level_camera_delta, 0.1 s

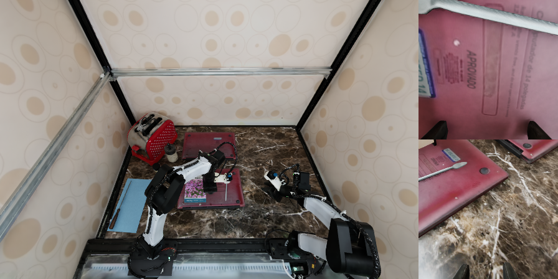R 288 835 373, -63 61 48, 61 0 79, 33. L 6 875 394, 5 100 -1, 8 -2 -100, 73. Camera 907, 0 77 63, 100 0 0

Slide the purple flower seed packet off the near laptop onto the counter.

R500500500500500500501 L463500507499483501501
